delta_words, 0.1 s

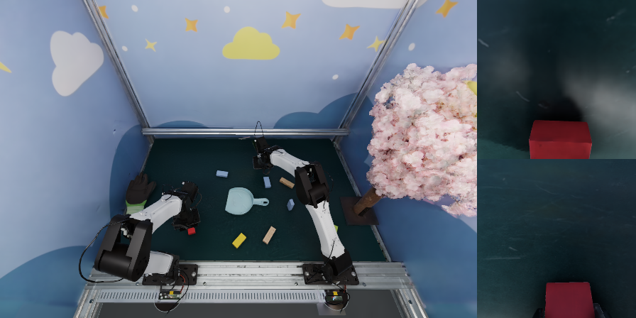R 130 849 664, -4 89 46, 100 0 9, 27. L -204 846 315, 1 100 -2, 95 0 32, 29. Camera 869, 1 77 64, 100 -1 0

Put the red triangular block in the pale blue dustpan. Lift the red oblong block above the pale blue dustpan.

R right 1 up 47 near 17 tipnear 1 close 9 L right 2 up 50 away 2 tipaway 1 tipright 1 close 9
